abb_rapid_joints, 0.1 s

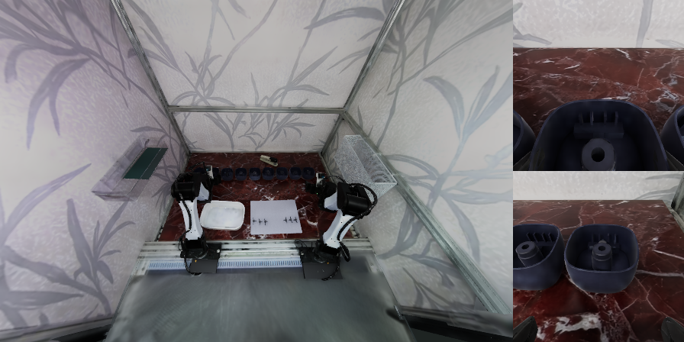R joints -15 112 32 57 -20 -7, 435 -359 57, 93 10 -36, 10 -99 -2, 93. L joints 6 124 41 65 2 1, 485 345 44, 95 6 -30, 6 -100 0, 84. Camera -140 32 867, 63 0 -78, 3 -100 2
T_ROB_R: MoveAbsJ [-15.3,112.0,31.8,57.0,-19.7,-6.8], vmax, fine, tool0;
T_ROB_R: g_MoveTo 92.5;
T_ROB_L: MoveAbsJ [6.2,123.8,40.6,65.5,1.9,1.2], vmax, fine, tool0;
T_ROB_L: g_MoveTo 84.4;

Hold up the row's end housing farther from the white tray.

T_ROB_R: MoveAbsJ [-15.0,113.4,31.3,62.8,-18.7,-5.9], vmax, fine, tool0;
T_ROB_R: g_MoveTo 92.9;
T_ROB_L: g_MoveTo 77.4;
